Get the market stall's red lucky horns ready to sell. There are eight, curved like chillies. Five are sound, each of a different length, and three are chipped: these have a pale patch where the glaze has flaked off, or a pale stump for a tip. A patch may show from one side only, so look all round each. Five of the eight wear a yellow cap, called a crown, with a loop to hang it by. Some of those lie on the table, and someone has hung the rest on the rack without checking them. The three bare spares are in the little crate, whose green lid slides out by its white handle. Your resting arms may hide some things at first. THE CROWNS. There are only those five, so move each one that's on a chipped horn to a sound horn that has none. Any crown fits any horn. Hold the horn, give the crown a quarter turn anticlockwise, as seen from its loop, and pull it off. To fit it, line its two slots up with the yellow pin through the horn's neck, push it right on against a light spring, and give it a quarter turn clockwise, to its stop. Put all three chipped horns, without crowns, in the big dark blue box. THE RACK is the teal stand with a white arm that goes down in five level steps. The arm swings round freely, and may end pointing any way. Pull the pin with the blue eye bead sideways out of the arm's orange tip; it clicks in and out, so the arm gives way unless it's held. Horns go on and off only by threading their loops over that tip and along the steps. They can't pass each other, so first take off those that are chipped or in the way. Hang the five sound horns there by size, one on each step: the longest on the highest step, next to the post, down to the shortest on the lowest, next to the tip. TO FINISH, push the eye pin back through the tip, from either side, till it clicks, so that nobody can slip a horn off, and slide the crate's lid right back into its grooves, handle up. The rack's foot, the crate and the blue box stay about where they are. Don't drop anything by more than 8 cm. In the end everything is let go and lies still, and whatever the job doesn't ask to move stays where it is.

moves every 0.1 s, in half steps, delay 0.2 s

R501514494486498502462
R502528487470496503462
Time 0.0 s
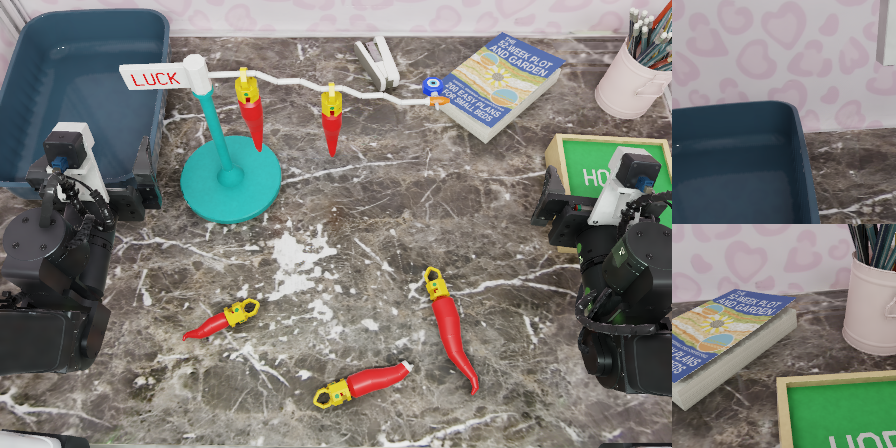C563 R581646346512516598599500488090 L428637352498502600600507502090

R511522483456494503481
R516512481448494506500
R520516477439492506500
R518532469430492506500
R516548459423492507500
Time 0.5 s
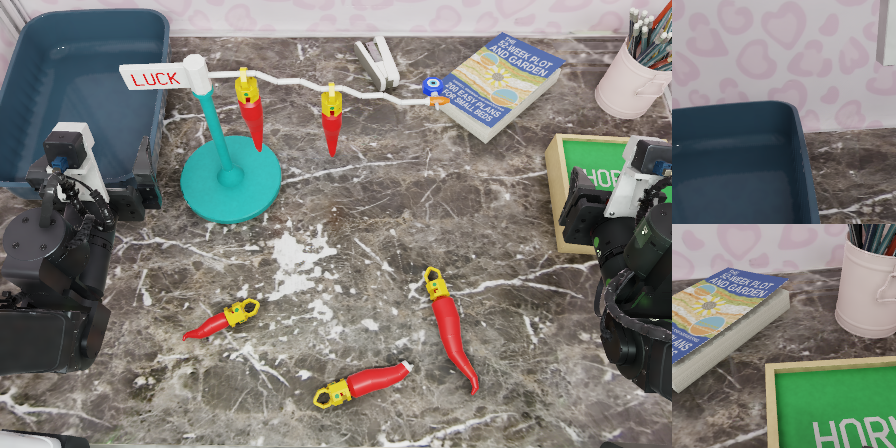C563 R584643345511529595599500489052 L428637352498502600600507502090

R512550453423492507500
R514538449425492508500
R514528449429492508500
R516526450429492508500
R515526447428492509500
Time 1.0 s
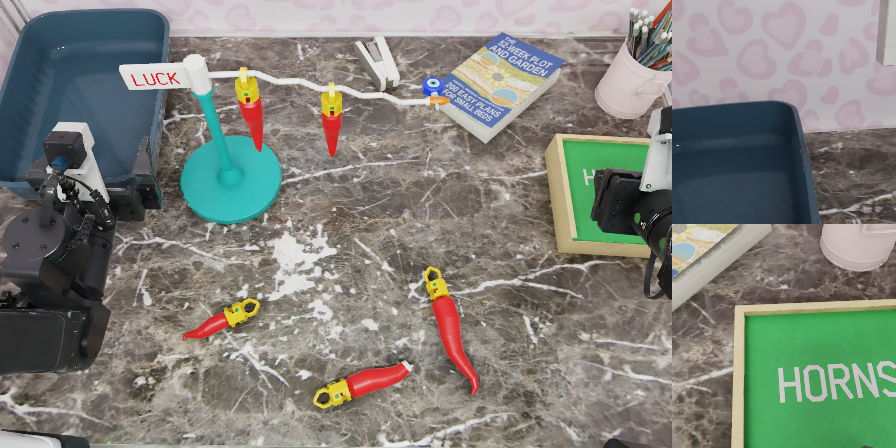C563 R590642343509561579599498490052 L428637352498502600600507502090

R514520444430492510500
R514514444431492508500
R511510441433492509500
R511508441433494509500
R505510445447496507500
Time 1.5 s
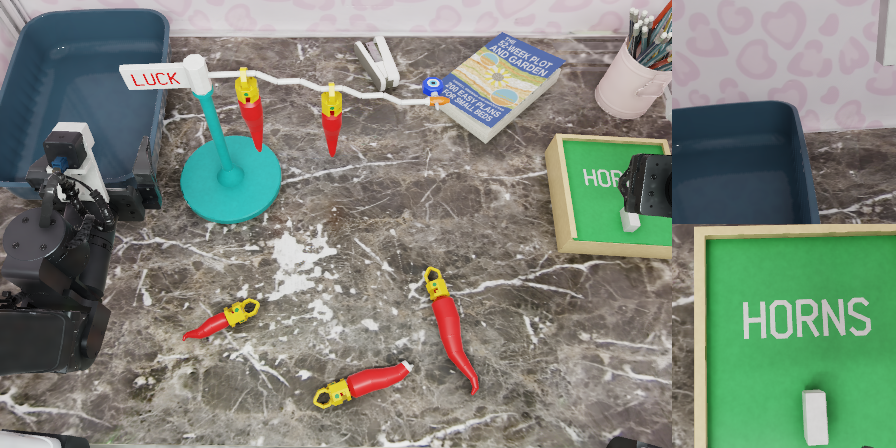C563 R596642339506585552600498492052 L428637352498502600600507502090

R506508447452496507500
R507504450454496506500
R512498461460498505500
R510500471470498503500
R505500476477498502500
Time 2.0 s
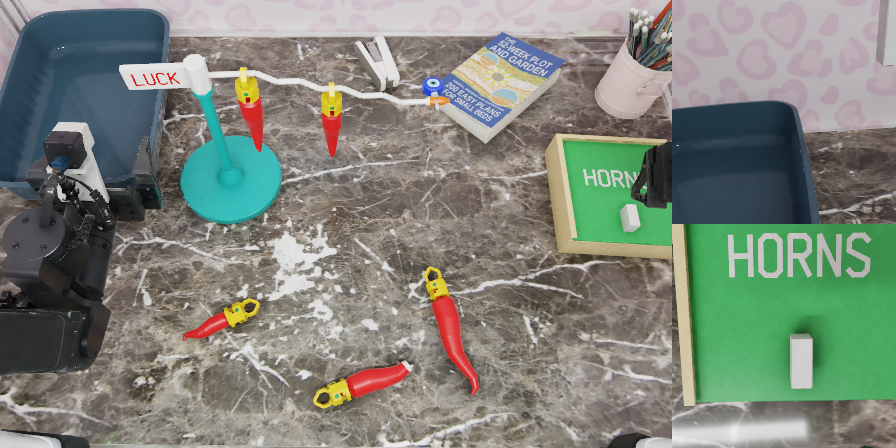C563 R599641336501596529600501494052 L428637352498502600600507502090

R504498482483500503500
R507496490487500500500
R507498490488500501500
R504500488488500501500
R501502485490500502500
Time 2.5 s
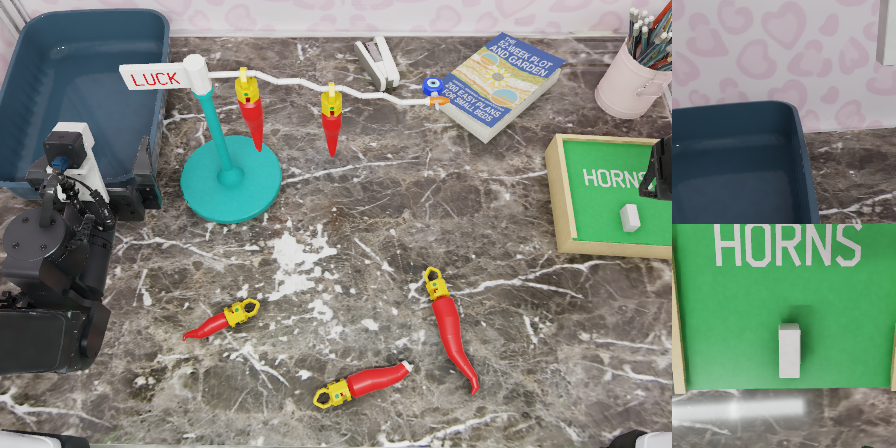C563 R601641336500598522600501494052 L428637352498502600600507502090

R501502485491500500500
R501502485491500500500
R501502485491500500500
R500502487493500501500
R500502491
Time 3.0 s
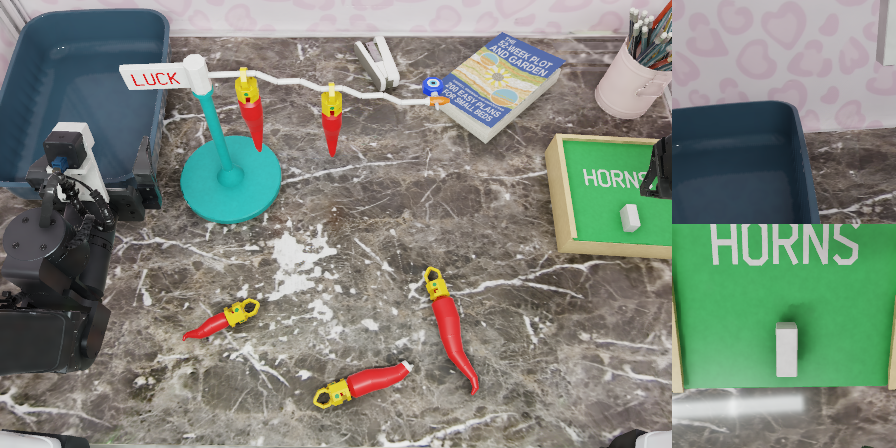C563 R601641335500598520600501494052 L428637352498502600600507502090

R500500496
hold
hold
hold
hold
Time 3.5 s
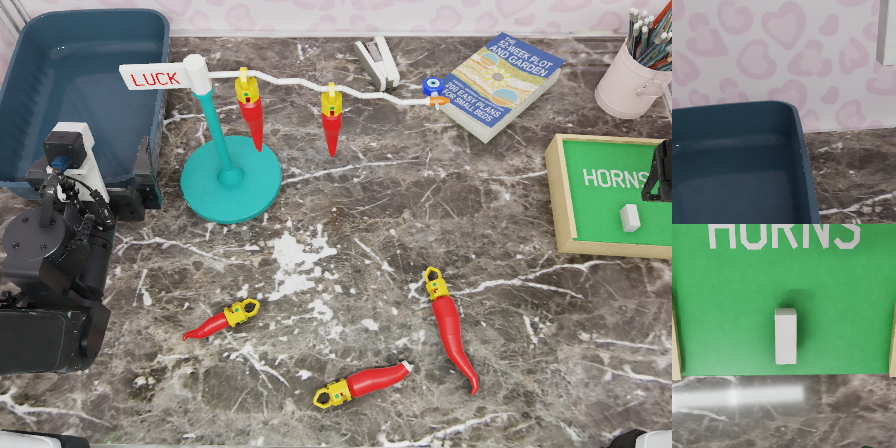C563 R601641334500598517600501494052 L428637352498502600600507502090

R504516515505500498500
R508530529508500497500
R509558536508500497500
R507582535
R505574527
R505564525
R504550524505500498500
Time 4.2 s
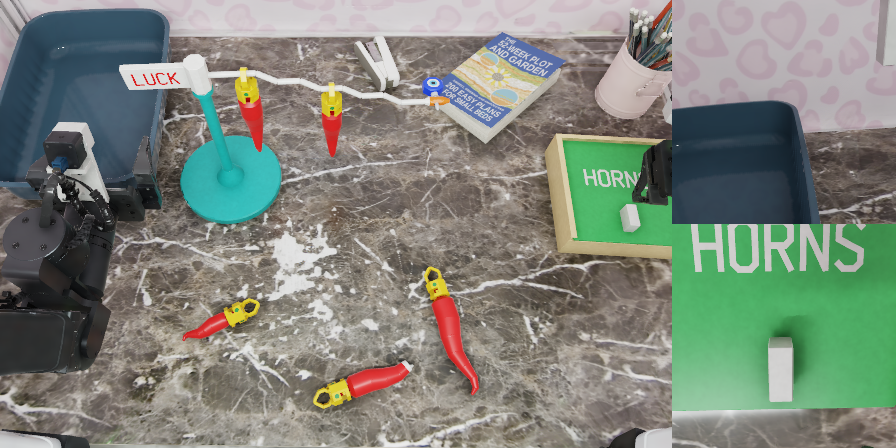C563 R602649337500598518600501494052 L428637352498502600600507502090

R503540517
R501540512
R498540508
R496540507500500500500
R497538505
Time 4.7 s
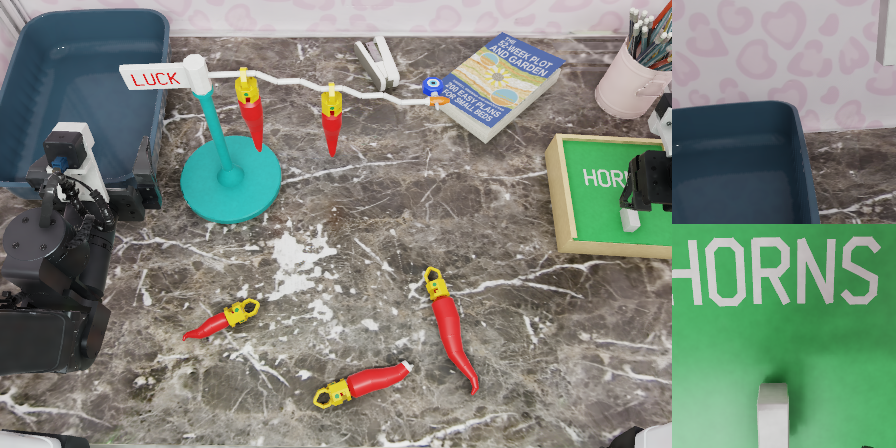C563 R603657340501598519600500494052 L428637352498502600600507502090

R496532503
R494530499497500501500
R493528496
R492532494495500502500
R490528493
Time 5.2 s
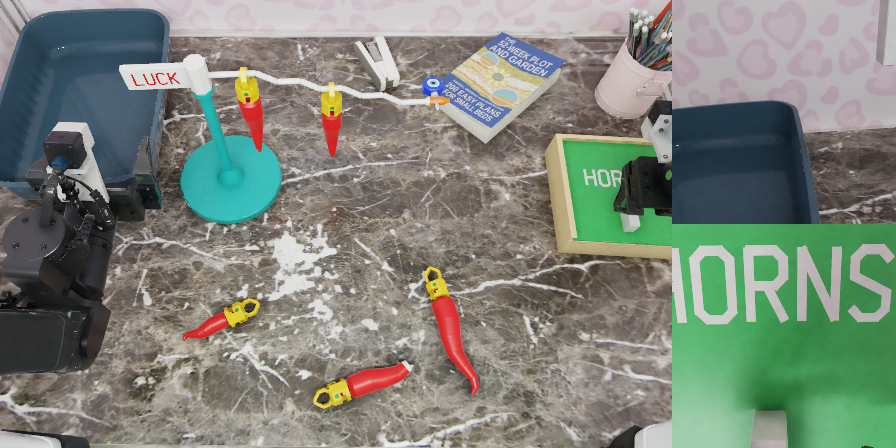C563 R604661341501598519600500494052 L428637352498502600600507502090

R490522493
R492518494
R491514496
R491514496
R491514496
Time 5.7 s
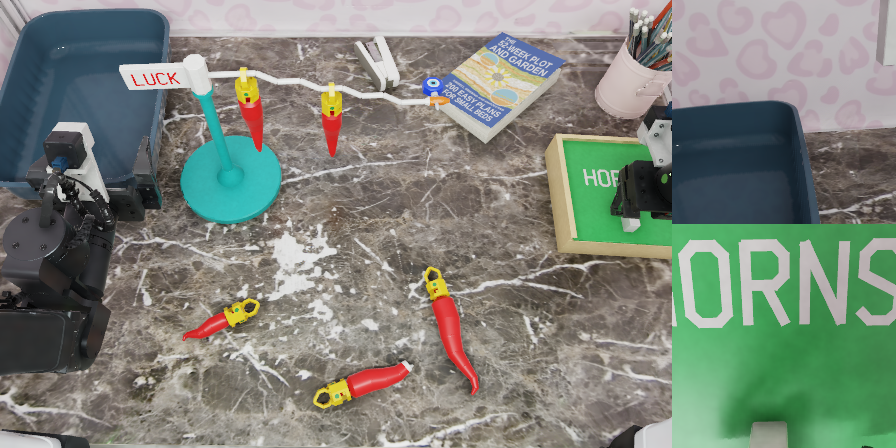C563 R604663341501598518600501494052 L428637352498502600600507502090

R491512496
R495508497
hold
hold
hold
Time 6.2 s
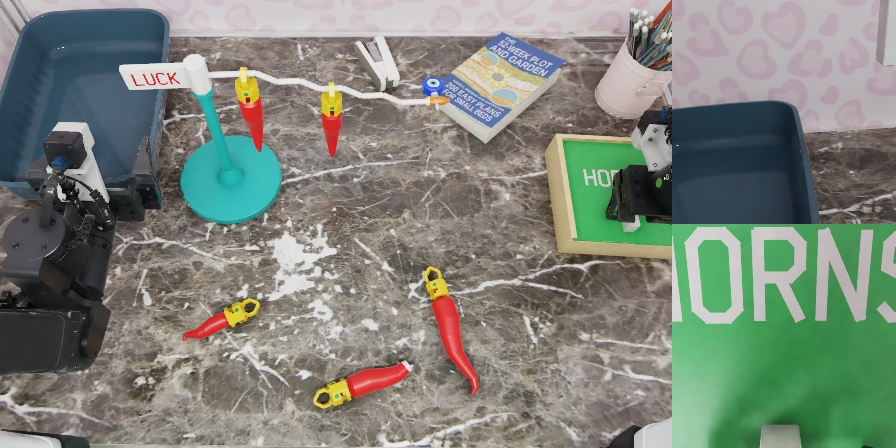C563 R603665340500599517600501494052 L428637352498502600600507502090

hold
hold
R501500498500500500495
R500500500500500500495
R500500500500500500495
R500498500500500500495
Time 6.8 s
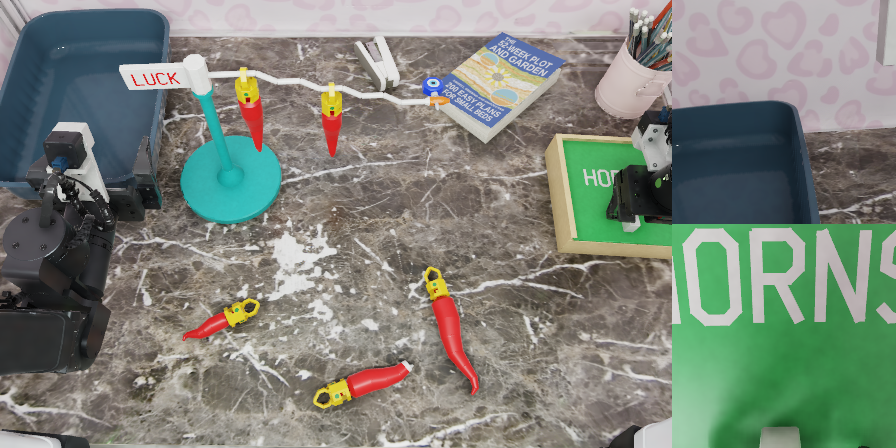C563 R603665340500599517600501494049 L428637352498502600600507502090

R500500500500500500495
R500498500500500500495
R500498500500500500495
R500498500500500500495
R501498503500500500495
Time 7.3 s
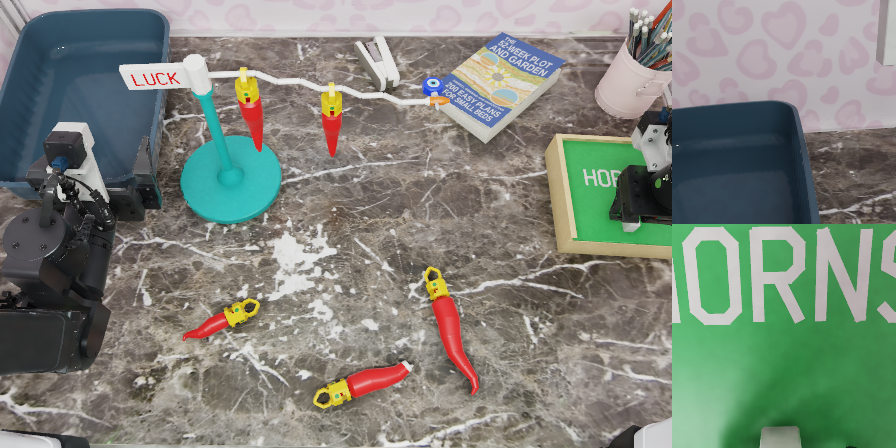C563 R603665340500599517600501494040 L428637352498502600600507502090

R501498503502500501495
R501498503502500501495
R501498503502500501495
R502498501500500500495
R502498501500500500495
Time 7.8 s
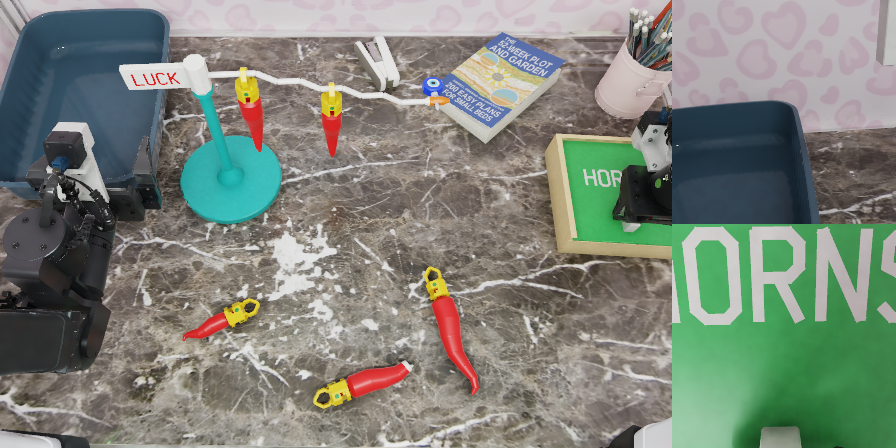C563 R603665340500599517600501494031 L428637352498502600600507502090

R502498501500500500495
R501498503500500500495
R501498503500500500495
R501498503500500500495
R501498503502500501495
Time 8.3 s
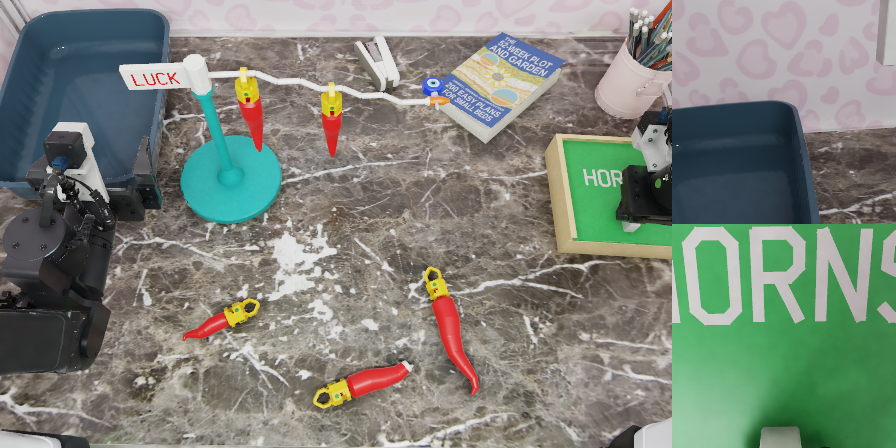C563 R603665340500599517600501494021 L428637352498502600600507502090

R501496503503500499495
R502496501501500498495
R502496501501500498495
R504496502501500498495
R504496502501500498495
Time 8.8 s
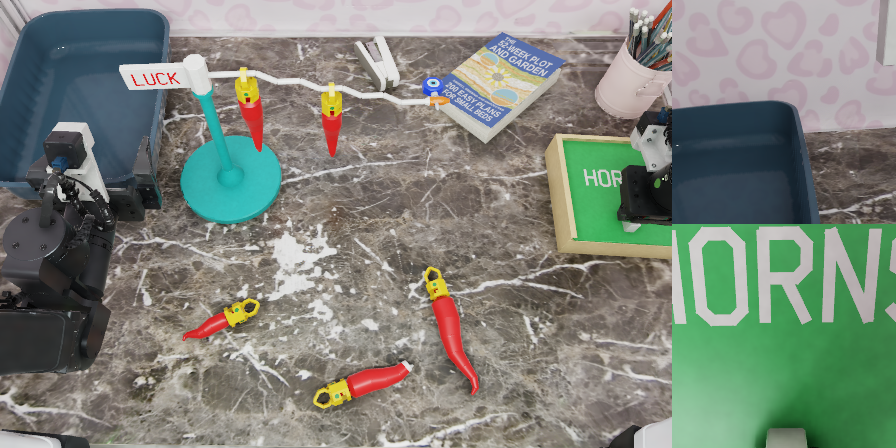C563 R602666340499599517600502494014 L428637352498502600600507502090

R504498502501500498509
R504498502
R504498502
hold
hold
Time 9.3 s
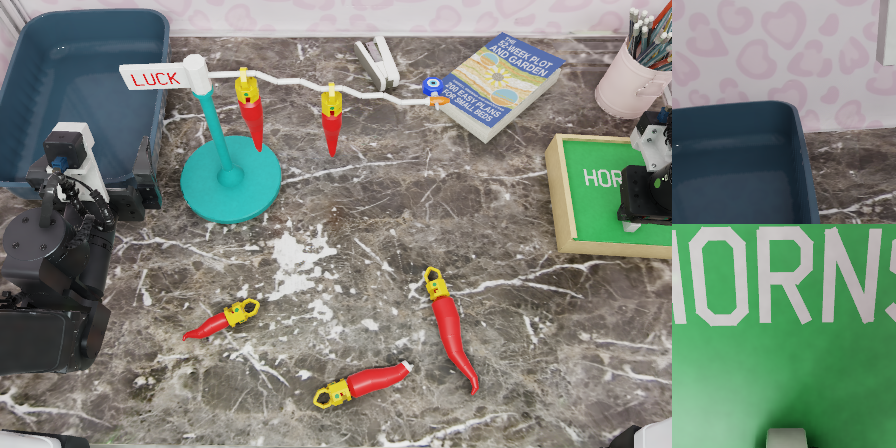C563 R602666340499599517600502494014 L428637352498502600600507502090

hold
R501498485
R499498466501498498500
R495500442
R492500420
R492500411
R492500413
R492502413
R491502415501496503500
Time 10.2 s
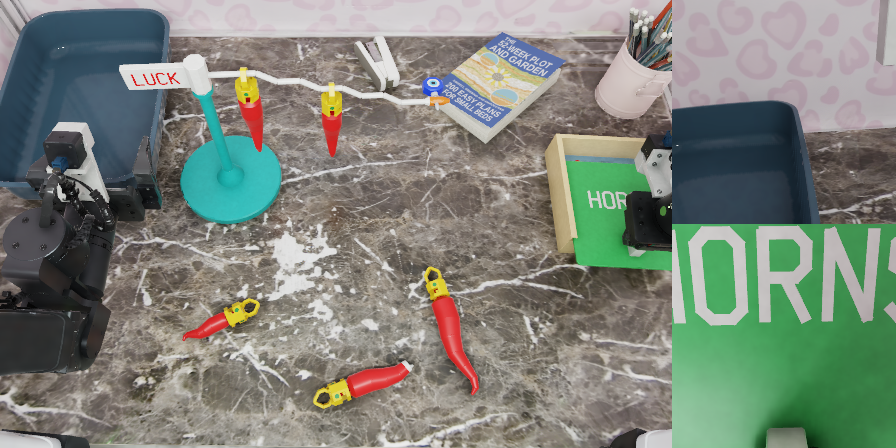C563 R602665329501599517600500494014 L428637352498502600600507502090

R491502415
R488504416498496504500
R487504413
R487506413
R489506423498500504500
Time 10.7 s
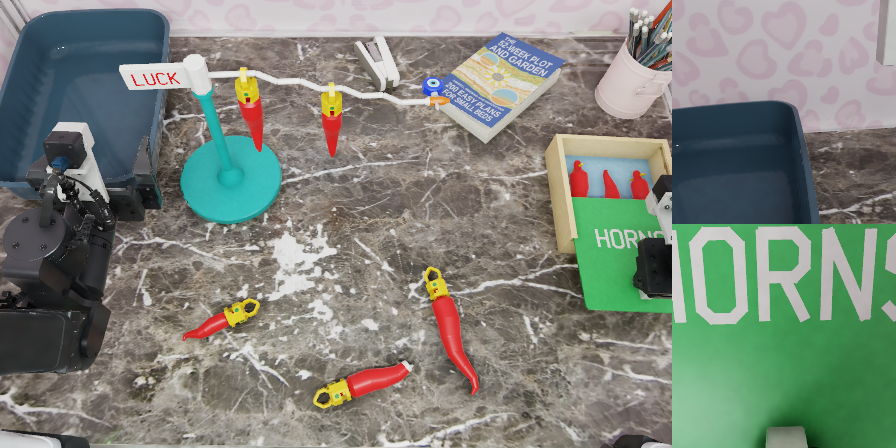C563 R601665314501598518600500496014 L428637352498502600600507502090

R489506437498502504500
R489508459
R491510473
R491510482
R492510485
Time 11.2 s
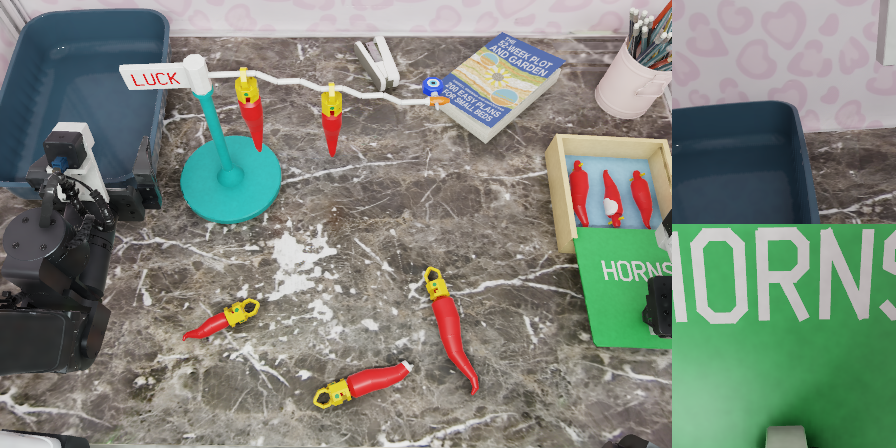C563 R600664303501598518600499496014 L428637352498502600600507502090

R491510487498502504521
R491510487498502504521
R490508488500502504512
R492506494
R494504499
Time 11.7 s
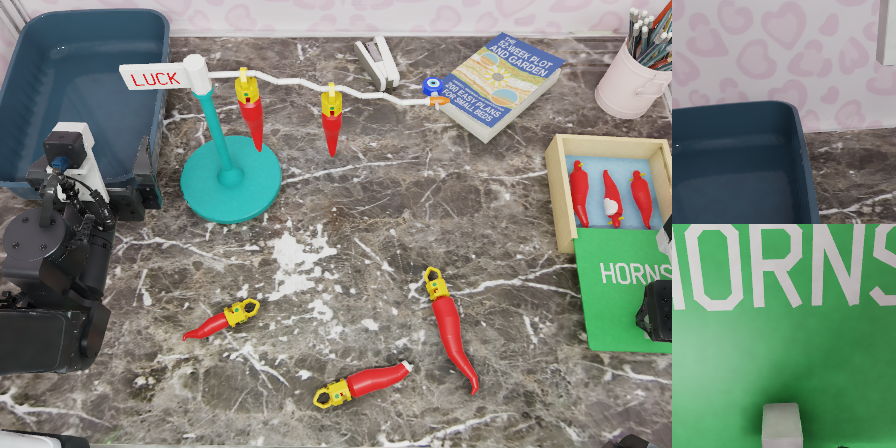C563 R601665302502599517600499495035 L428637352498502600600507502090

R493502501
R491482500499500506500
R488464496496502507500
R496436531504502504500
R504412569515504501500
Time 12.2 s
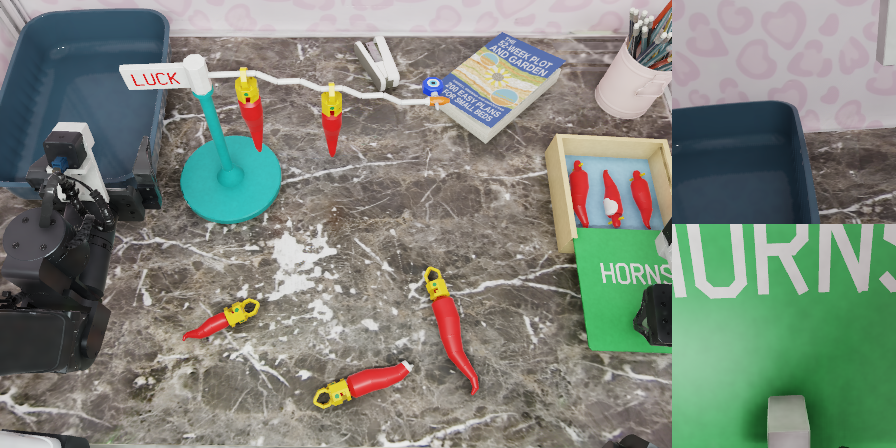C563 R600665300501599516600500494035 L428637352498502600600507502090

R507422590519502498500
R502444590517500502500
R500464585513500502500
R501476561510502503500
R503470571513500500500
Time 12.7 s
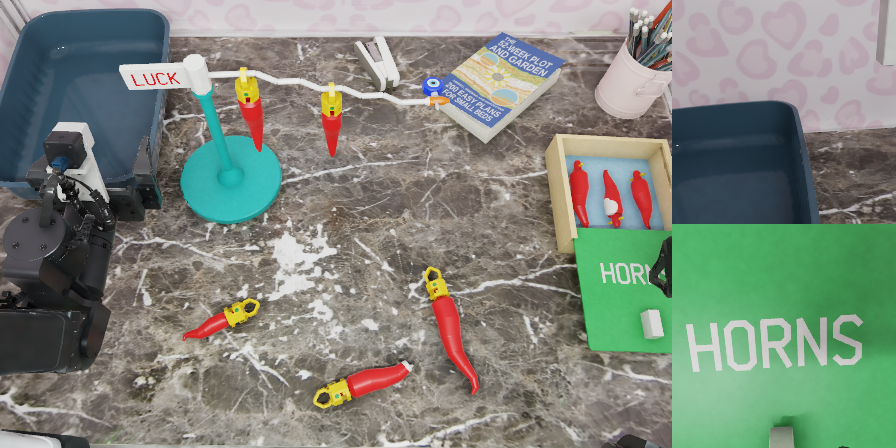C563 R601652313502597525600500493035 L428637352498502600600507502090

R506464579516500499500
R506460592519498498500
R506462588519498498500
R503468575516498499500
R502472563512498499500
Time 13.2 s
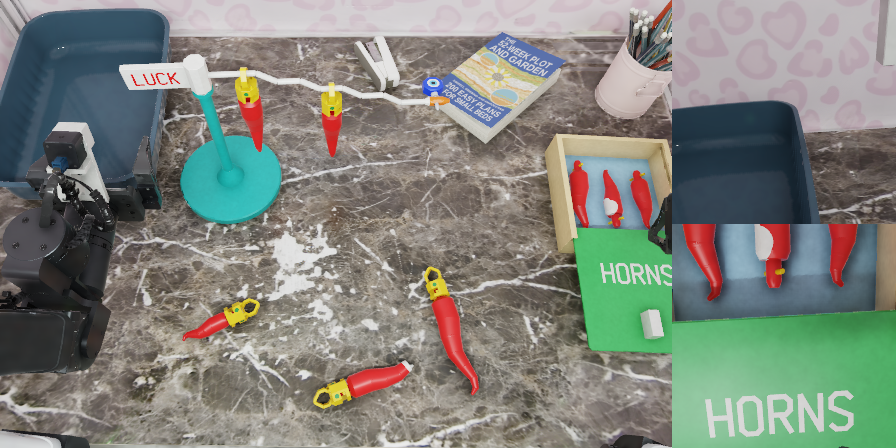C563 R602647325502595531600501493035 L428637352498502600600507502090

R501476556512498499500
R502478550510498498500
R501482543509498500500
R501484534507498499500
R499486533507498499500
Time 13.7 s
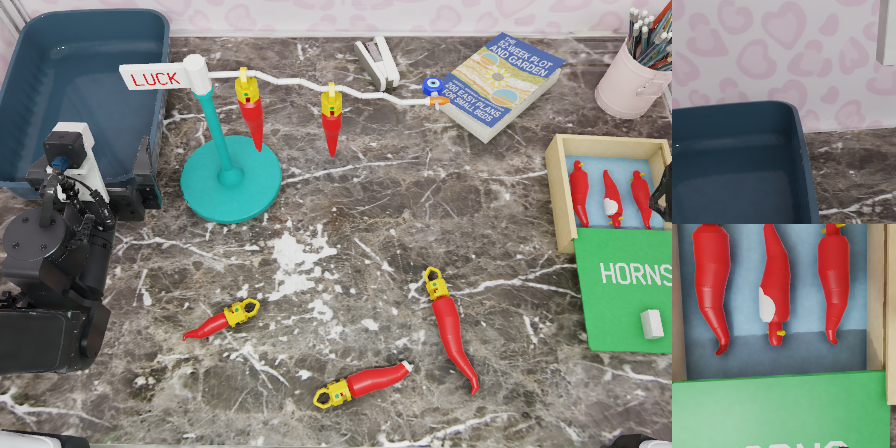C563 R603644334502593536600501493035 L428637352498502600600507502090

R499486533507498499500
R499484538507496499500
R501482538508496497500
R501484534507496499500
R499488529505498498500
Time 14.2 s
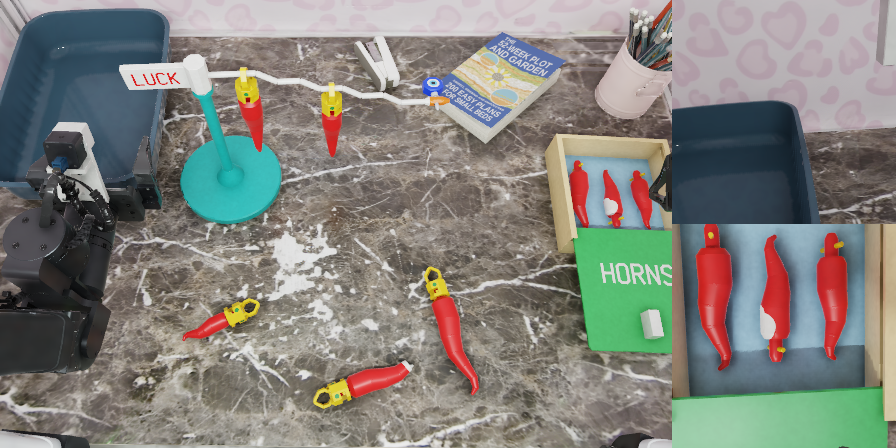C563 R603643337502593537600501493035 L428637352498502600600507502090

R499490524
R498492521
R499490520
R501490521
R501492516
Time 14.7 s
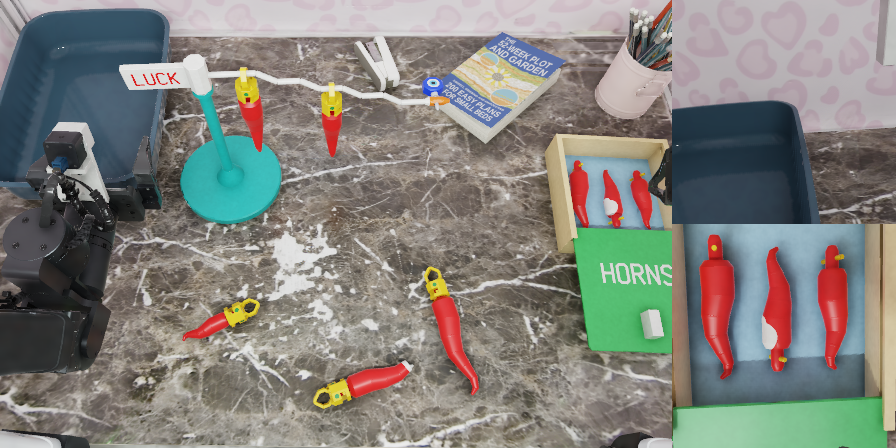C563 R603642338502593538600501493035 L428637352498502600600507502090

R500496509
R500498504
hold
hold
hold
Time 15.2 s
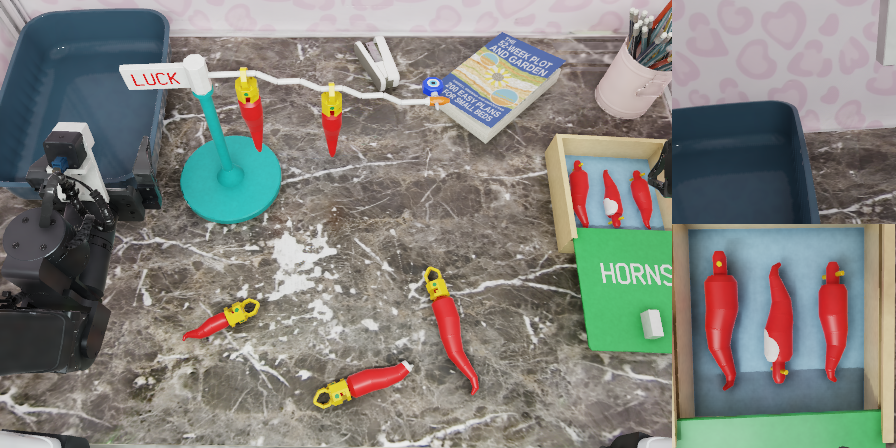C563 R603641341502592539600501494035 L428637352498502600600507502090

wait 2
R481494502498502504510 L510500498501496498460
R462488504494506508510 L521500497501492498460
R439478510492504512505 L545502495502492496475
R428474511491504513500 L559504493502492496495
R427476508491506513500 L561504494503492495500
R427478508491506513500 L560500496503492495500
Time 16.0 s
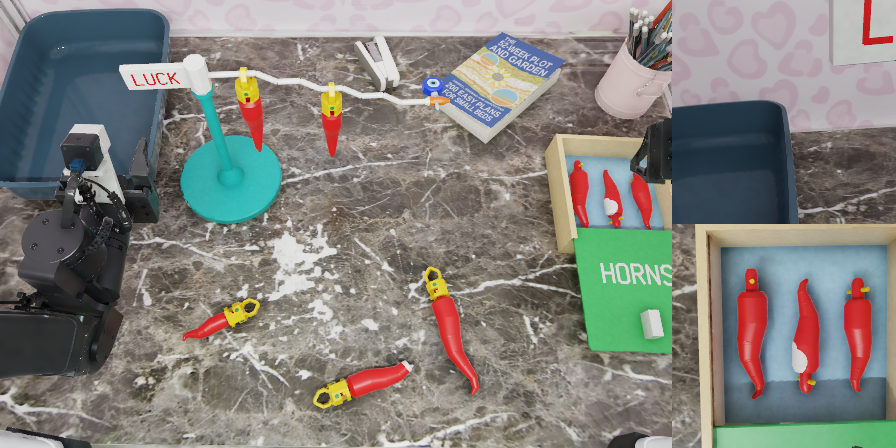C563 R596637344499592540600504494045 L434637351499502600600507501048

R428478509491506513500 L561494499504492493500
R429476514492504512500 L567494500504492493500
R454486504491504509500 L539496502504492493500
R453488506494504508500 L539500502503492495500
R446490509494504508500 L547502499503494495500
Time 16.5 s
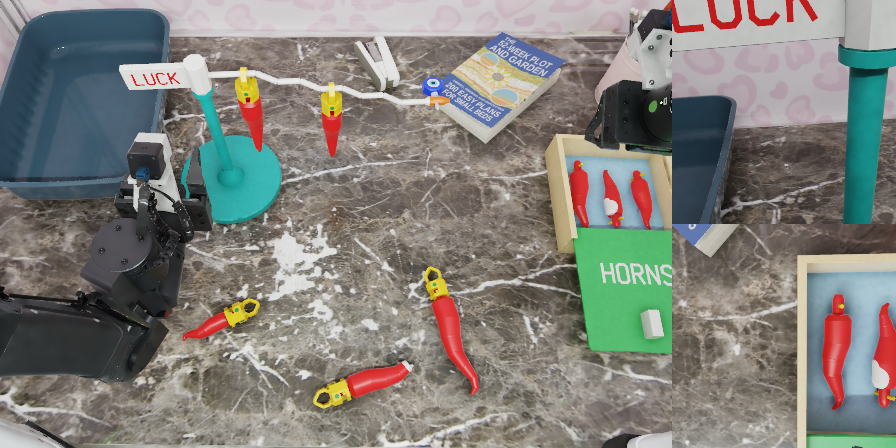C563 R580630350492591540599511496045 L451639350501503600600506499047

R430486519498502508500 L570502499503498495500
R447490512499502506500 L552500499
R450494511500502504500 L547500499501496494500
R446494518502502505500 L552500499501496494500
R430490528505500507500 L572504498500500496500
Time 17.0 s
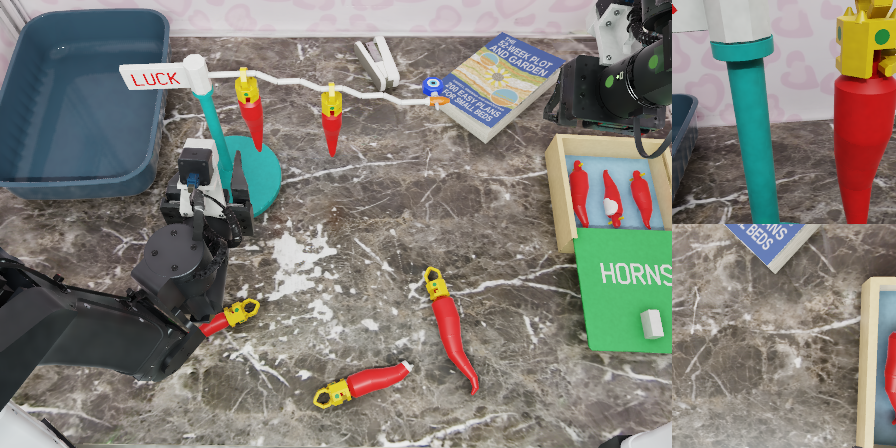C563 R568627354487590541599516497045 L463640349502502600600505498047

R446494520504500504500 L555508498
R447496521507502504500 L550512498498498499500
R446498524509502504500 L557514497496498498500
R429496530512500504500 L577516498496500498500
R447498525510500503500 L557514497
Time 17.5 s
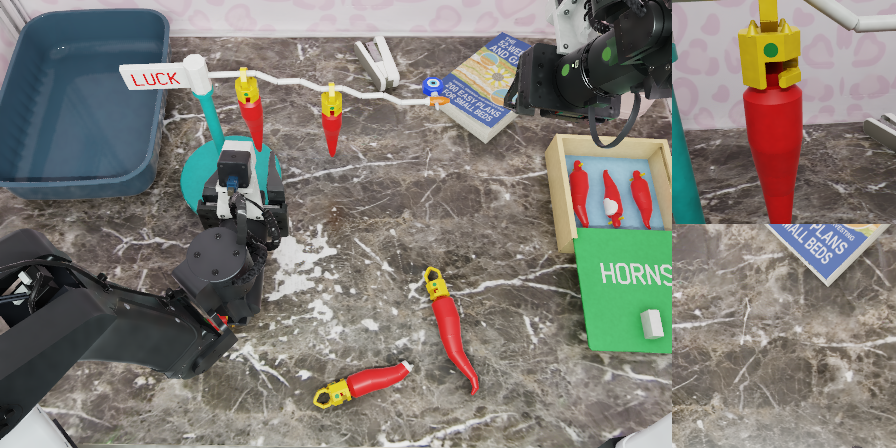C563 R555626358482589542598520500045 L475640348503501600600503497047

R455498523510502503500 L546518498496500500500
R465498521508502502500 L538518499
R463498522508502502500 L546518498
R460500518506500501500 L546518496496502503500
R470500516506500501500 L535518497
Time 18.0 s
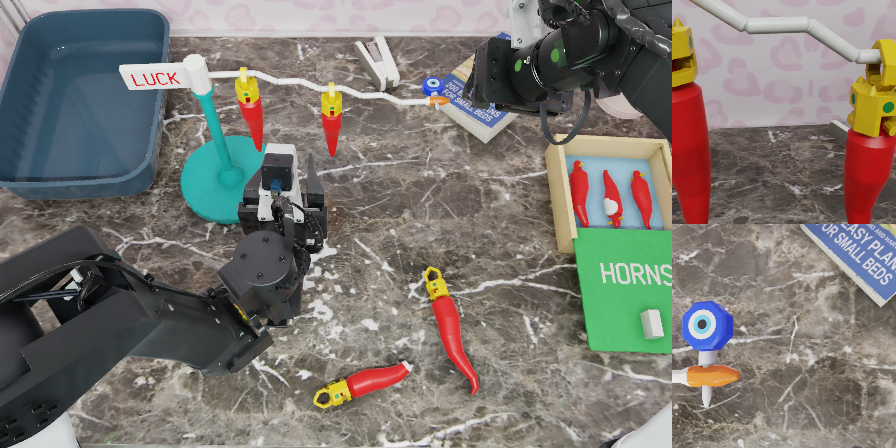C563 R543626361479586546597522503045 L487640348505500600600500495047

R482498514 L524518501
R488498512 L522516500496500503500
R488500510504500500500 L522514500
R488502507 L523514498496502503500
R488504507 L523514498
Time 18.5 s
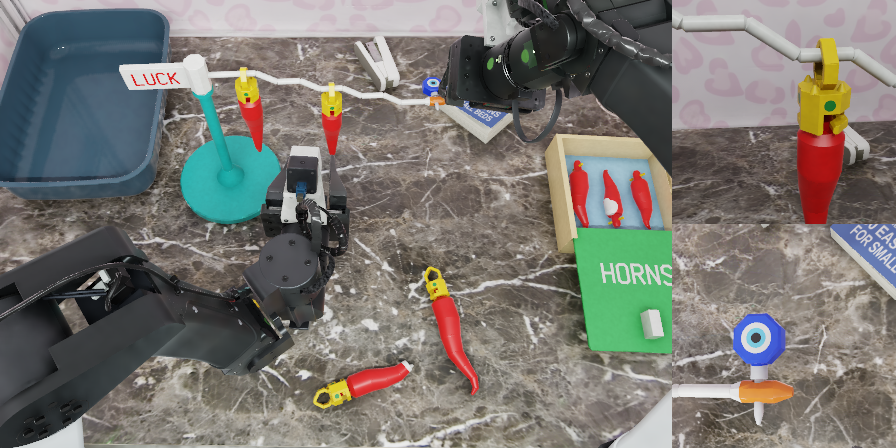C563 R537626363477585547597524505045 L493640347507500600600500493047

R486506506501498498500 L523514498496504503500
R490506506 L521516499
R497502505 L515518501
R503500504 L511518501
R503500504 L511516501
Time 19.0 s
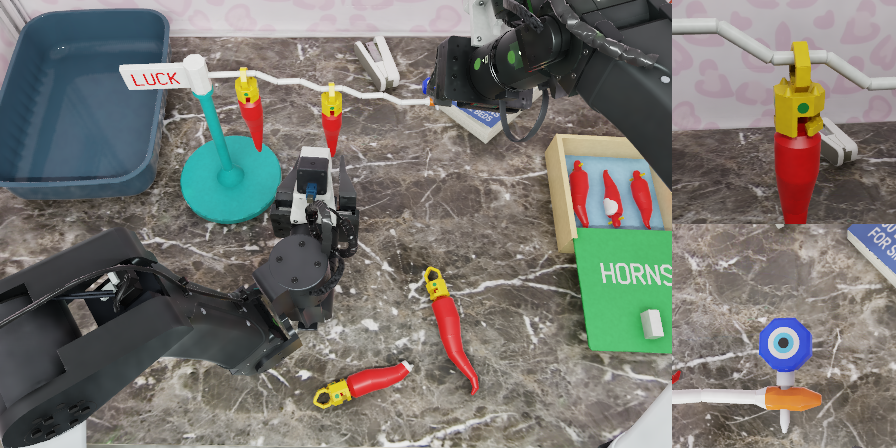C563 R534626363476585547597524507045 L496640347508500600600499492047

R503500504 L509514500
R504500502 L509514500
R504502502 L507514499
L504510500
L503506499
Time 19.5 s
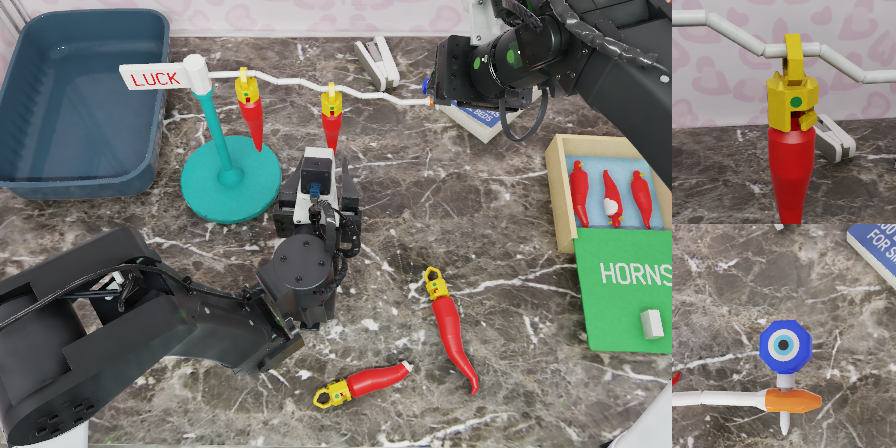C563 R534626363476585548597524507045 L496641347508501600600500492047

hold
hold
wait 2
L504492515
L507486530499502502500
L506476546
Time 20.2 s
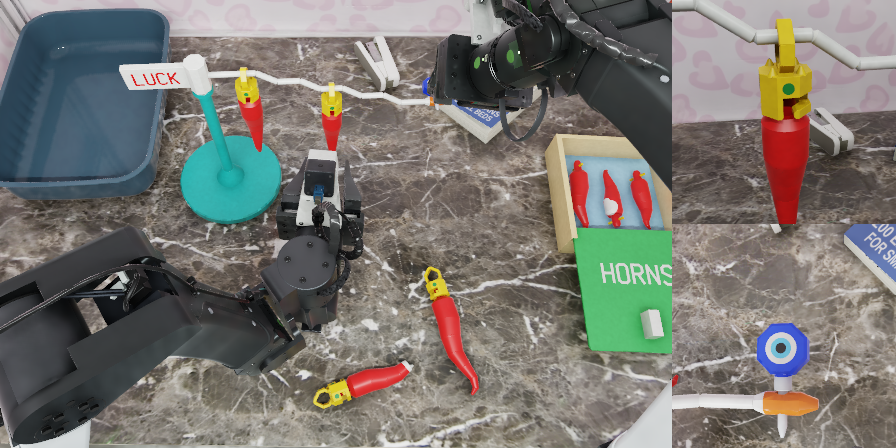C563 R534626364477584548597523506045 L497642347509502600600501491047

L501474552
L498476555
L499478551499504502500
L502482537
L502488532
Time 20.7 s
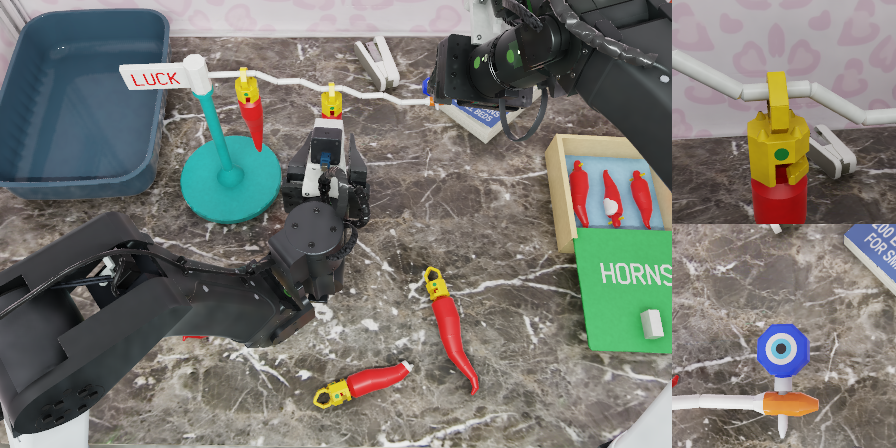C563 R534626364477584548597523506045 L499638355508502600600501492047

L501494530
L501496530500502500500
L499498529
L498500526
L496500522500500500500
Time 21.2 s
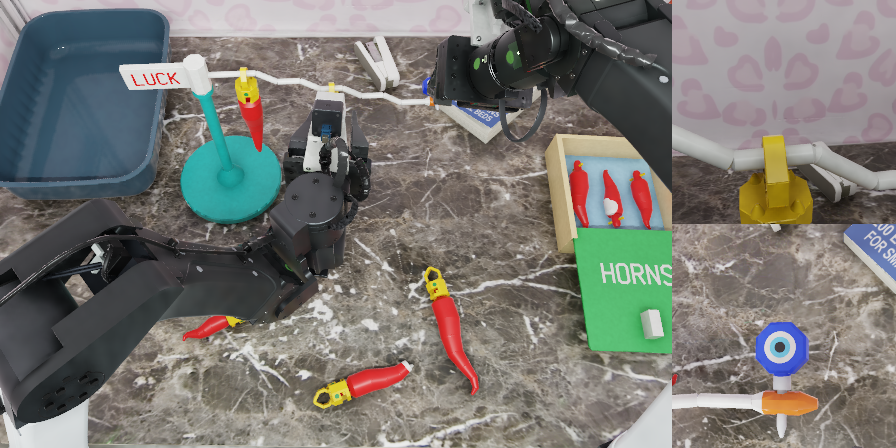C563 R534626364477585548597523506045 L499635361509501600600500491047

L495496524
L495496524
L495498520502498501500
L496500513
L496500509
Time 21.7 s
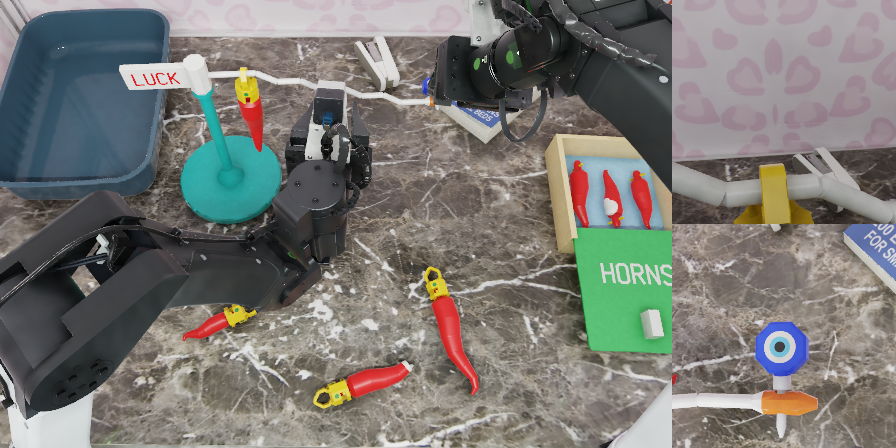C563 R534626364477585548597523506045 L500634365509501600600500491047

L495498506
L493494505
L493494505
L493494505
L496494504
L499494502
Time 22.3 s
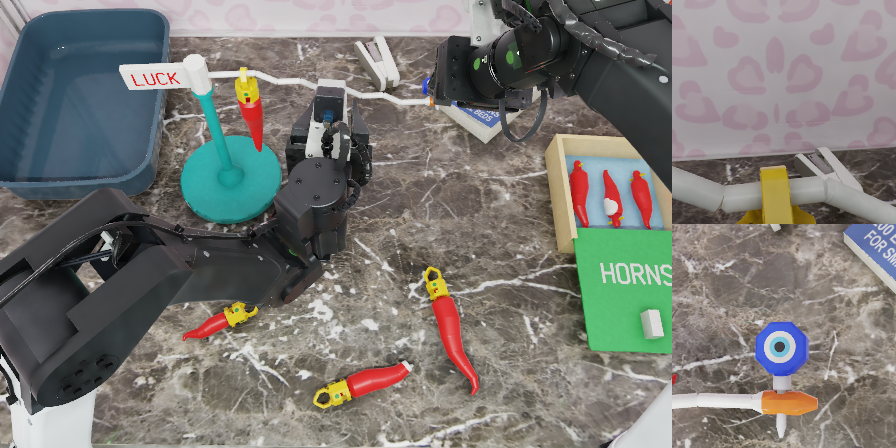C563 R534626364477585548597523506045 L499635366508501600600500492047

L502494501
L502496501
L500496500
hold
hold
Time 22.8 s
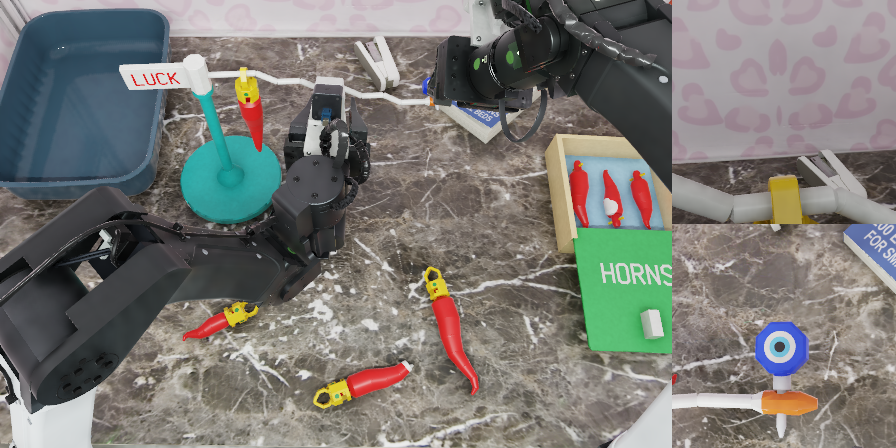C563 R534626364477585548597523506045 L499635366508501600600500492047

hold
hold
L500500500498500499460
L500500500500500500460
L500500500500500500474
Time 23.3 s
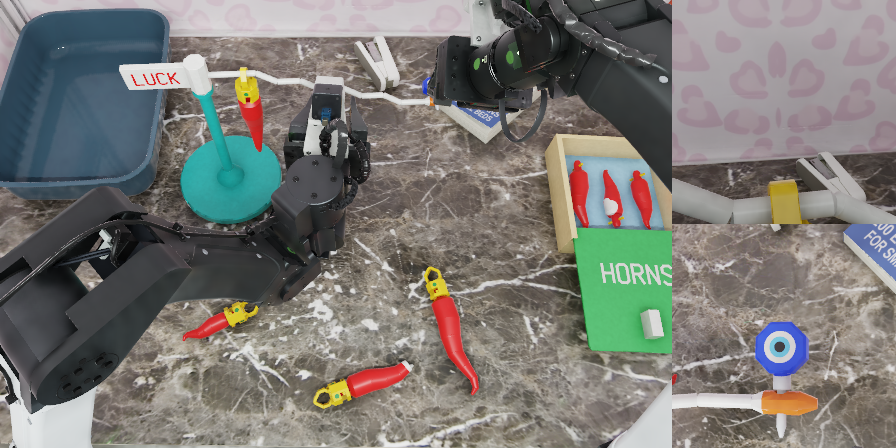C563 R534626364477585548597523506045 L499634366508500600600500492037

L500500500498500499474
L500500500498500499474
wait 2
L494502499499492502490
L489502499497484505490
L489500499496478507490
L490498497496472509490
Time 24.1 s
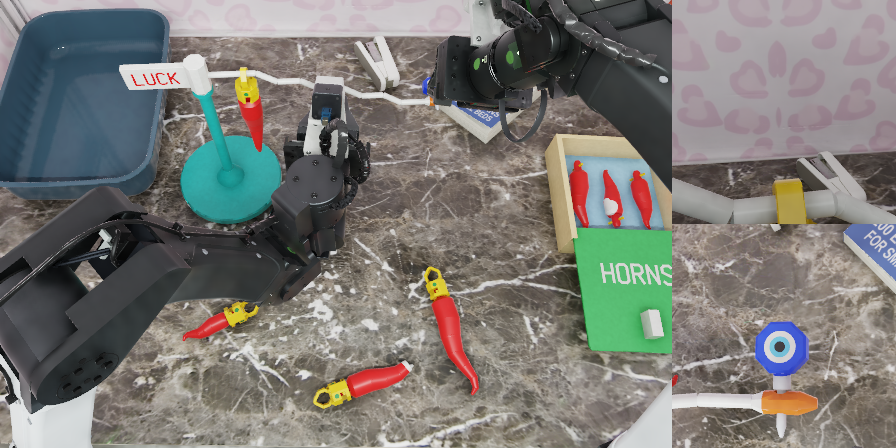C563 R534626364477585548597523506045 L499634366507500600600500493027

L498500495496478512490
L506504492497484514490
L506510496497490530490
L506510501497494543490
L508510502496496549490
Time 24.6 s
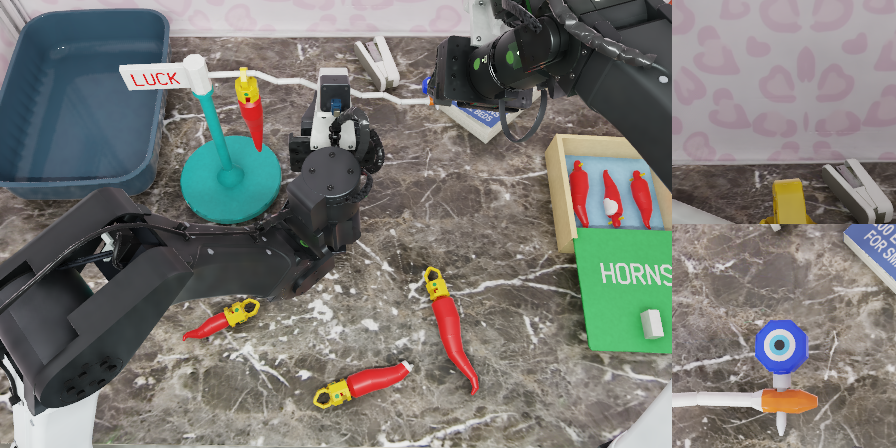C563 R534626364477585548597523506045 L498632367496501600600504504027

L509508500498496550490
L519516498497496532490
L530522499498498517490
L538528499499498502490
L539532497499498493490
